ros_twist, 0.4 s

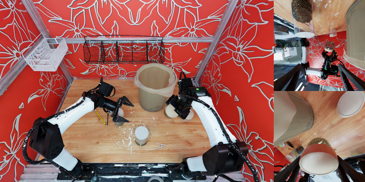R 283 -241 214, 26 19 -95, -64 -70 -32, 81. L 255 11 228, -17 -88 -44, 96 -25 12, 96. Camera -122 -34 865, 65 0 -76, 0 -100 -1

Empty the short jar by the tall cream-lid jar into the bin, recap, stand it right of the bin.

right_twist: {linear: {x: -0.066, y: -0.223, z: -0.079}, angular: {x: -0.28, y: 0.31, z: 0.10}}
right_gripper: {position: 0.058}
left_twist: {linear: {x: 0.000, y: 0.000, z: 0.000}, angular: {x: 0.00, y: 0.00, z: 0.00}}
left_gripper: {position: 0.097}
